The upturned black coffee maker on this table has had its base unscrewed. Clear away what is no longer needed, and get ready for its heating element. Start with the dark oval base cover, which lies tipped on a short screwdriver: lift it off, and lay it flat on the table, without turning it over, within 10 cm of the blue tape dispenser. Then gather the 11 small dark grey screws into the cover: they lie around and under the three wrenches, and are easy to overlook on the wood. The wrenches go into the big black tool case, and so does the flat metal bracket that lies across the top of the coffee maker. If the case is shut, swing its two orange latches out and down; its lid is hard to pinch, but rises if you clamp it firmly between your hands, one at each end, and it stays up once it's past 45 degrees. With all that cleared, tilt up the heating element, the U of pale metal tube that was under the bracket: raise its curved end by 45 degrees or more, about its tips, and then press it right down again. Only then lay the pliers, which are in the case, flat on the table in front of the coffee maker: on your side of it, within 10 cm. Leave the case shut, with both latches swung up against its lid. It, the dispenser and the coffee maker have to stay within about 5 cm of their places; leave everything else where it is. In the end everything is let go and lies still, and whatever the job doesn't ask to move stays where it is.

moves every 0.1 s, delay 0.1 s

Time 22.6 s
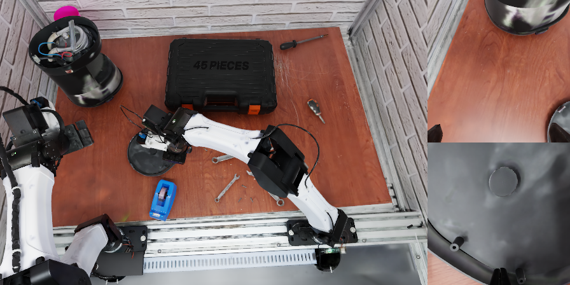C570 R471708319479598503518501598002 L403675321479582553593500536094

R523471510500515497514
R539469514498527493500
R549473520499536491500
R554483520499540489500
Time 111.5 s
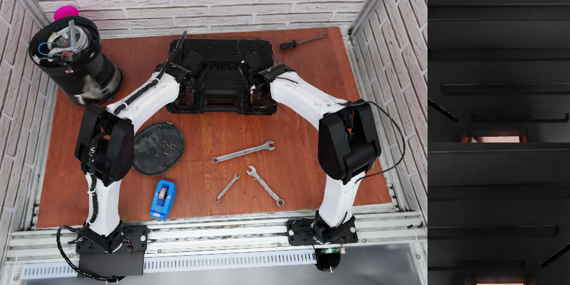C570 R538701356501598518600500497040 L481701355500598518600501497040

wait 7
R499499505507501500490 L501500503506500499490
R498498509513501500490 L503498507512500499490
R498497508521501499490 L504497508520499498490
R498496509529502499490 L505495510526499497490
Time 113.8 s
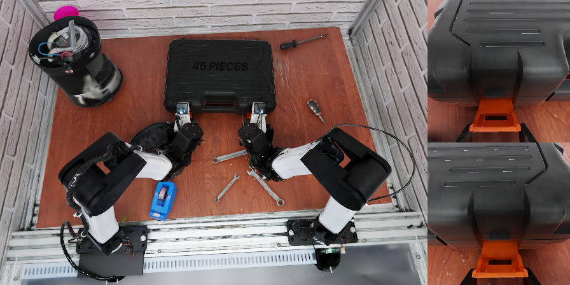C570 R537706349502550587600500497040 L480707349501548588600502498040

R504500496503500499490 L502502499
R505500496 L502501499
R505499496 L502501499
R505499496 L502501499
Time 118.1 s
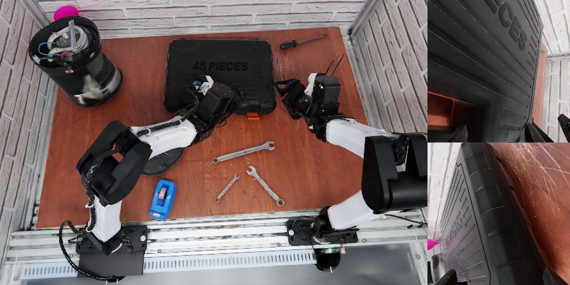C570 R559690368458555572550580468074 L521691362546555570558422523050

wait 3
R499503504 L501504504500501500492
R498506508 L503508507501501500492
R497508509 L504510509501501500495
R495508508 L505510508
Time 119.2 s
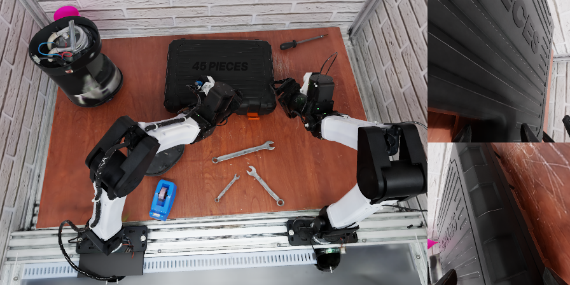C570 R556693371457555571550580469074 L522696365545556569559423525043

R496500501 L509496500
R497501501 L510497498
R492499499500499501500 L516493494502505498500
R487498498500497503500 L521490491502507496500
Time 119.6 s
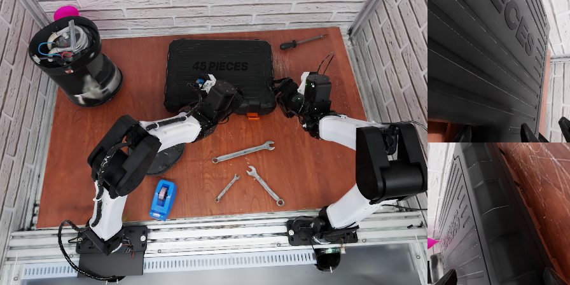C570 R554693371457554572550581469074 L523695366546555570558422524043

R480496495500494504500 L529486486503510493500
R472493493501490506500 L535482482503512491500
R464491491501488508500 L542477478504514489500
R457489488501485509500 L550472473504516487500
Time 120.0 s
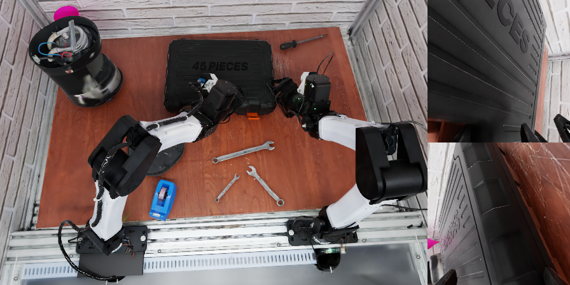C570 R554693371457555572550581469074 L524694366547555569558421523043

R457489489501485509500 L549472473504516487500
R458489489501485509500 L549472473504516487500
R458489489501485509500 L548472474504516487500
R458489489501485509500 L549472473504516487500
R458490489501485509500 L549472473504516487500
R458489489501485509500 L548472474504516487500
R458490489501485509500 L549472474504516487500
R458490489501485509500 L548472474504516487500
R457481491503485509500 L550460476507516485500
R456473493504485510500 L552448478509516483500
R457469493503485509500 L552443477509516483500
R457465492501485509500 L551438477509516483500
R457457492501485509500 L550429478509516483500
R457449493501485509500 L550421479510517483500
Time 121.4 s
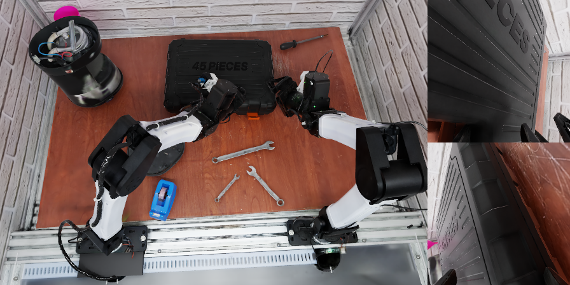C570 R554692371458557570551579466075 L524694366547555569558422523043

R457438494501484509500 L549411481511517482500
R456432496501484509500 L549405483511517481500
R455428499502484509500 L548402486511518481500
R454427501502483509500 L548401488511518482500
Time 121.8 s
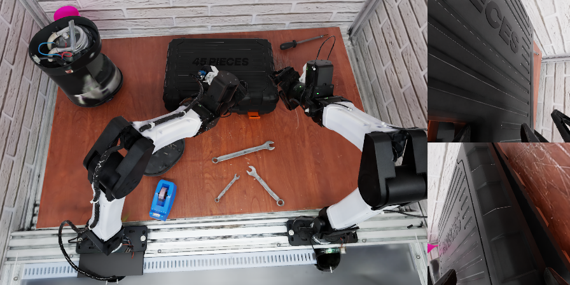C570 R554684374460562568552576461075 L525685369547554570557421523043

R452427503501482509500 L548403490511519482500
R451429504500482510500 L548406491511519483500
R450436505499482510500 L548413491510520483500
R449447505496481510500 L550425490509521485500
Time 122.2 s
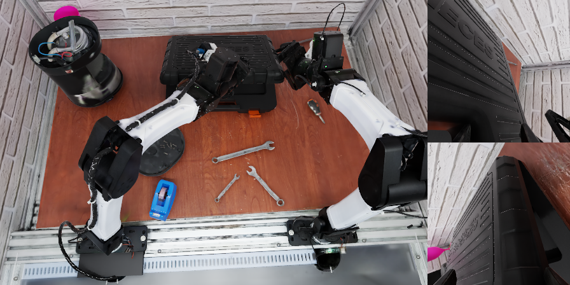C570 R554665382463562569554575462075 L525666377547547575553417518043

R449459506495482510500 L553438488507522487500
R450466507494482509500 L556446488506524488500
R449470505494482509500 L557452485506524489500
R448472505495482510500 L558455484506525489500
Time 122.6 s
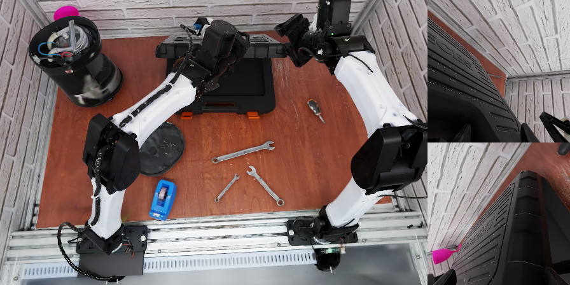C570 R553653391463564567555573461075 L524653387547541578551415515043

R448476502496482510500 L559460480506525489500
R447478500497482511500 L560463477505525489500
R446481495499482511500 L560467471505525489500
R446483493500482511500 L560469468505525489500
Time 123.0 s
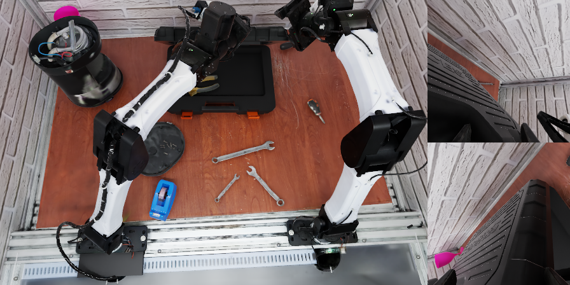C570 R553647398464566566557572459075 L524647394547539579550414513043

R446486488500483512500 L560472463505525489500
R446486487500483512500 L560473462505525489500
R446487486500483512500 L560474461505525489500
R446487486500483512500 L560474460505525488500
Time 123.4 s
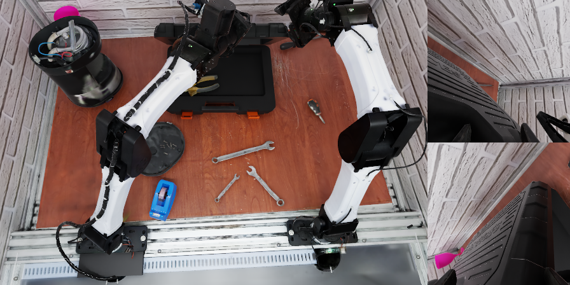C570 R553646399464567565557571459075 L524646395547539579550414513043

R446487486501483512500 L560474460506525488500
R446487486501483512500 L560474460506525488500
R446487486501483512500 L560474460506525488500
R446487486501483512500 L560474460506525488500
R463495489499488508500 L544484472504519492500
R481503493498494503500 L528495483502512496500
R494508495496497501500 L515502492500508499500
R508514496495501498500 L501508501499504501500
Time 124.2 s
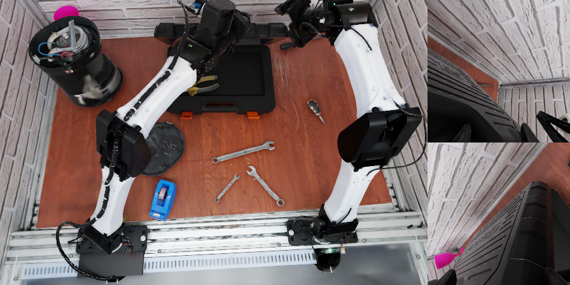C570 R553646399464567565557571459075 L524646395547539579550414513043

R514513496495500499500 L495507500500505500500
R521512495495500500500 L489506499500505500500
R524509498498499499500 L485505498501504501500
R525504502501500499500 L482493497503503500500
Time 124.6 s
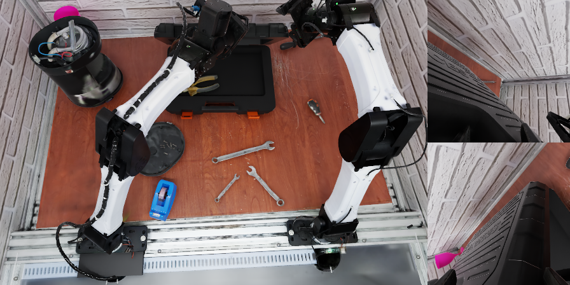C570 R556646399464567565556571458075 L523649395551541576550414513043

R517500497508504503500 L477487488503501501500
R511497492515508507500 L472479480503499501500
R509494481517512511500 L470484462504498504500
R510475481523515514500 L473487447506498506500
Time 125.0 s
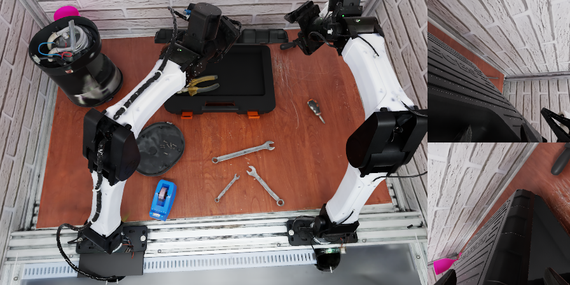C570 R561654397465565567552573456075 L517651391551543574551415515043

R510466484524516514500 L492508447509501521500
R509472484522517514500 L512524456512505535500
R501482490514513510500 L528539464512511546500
R493492493507509506500 L526559466508514555500
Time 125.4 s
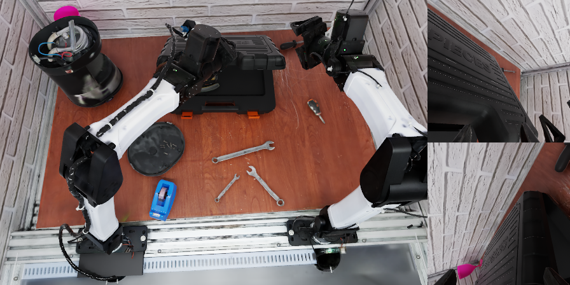C570 R563652389467550580536585462075 L516655376544549575567426510043

R483492497504505503500 L520570472505515559500
R480495494503503501500 L517569474505517560500
R482497495501503500500 L518561476505517553500
R484497496501504499500 L520554478505517547500
